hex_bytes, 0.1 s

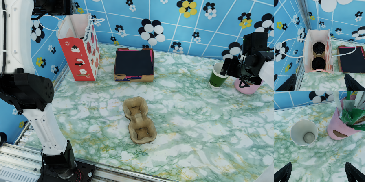R 407 544 498, 27 80 54, 91 -2 -42, 94. L -278 330 616, 0 68 74, 100 -1 0, 82. Camera 728, -1 80 60, 100 1 0

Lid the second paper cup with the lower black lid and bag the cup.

8008008008008008000008047FE7F67F58027FD1FA
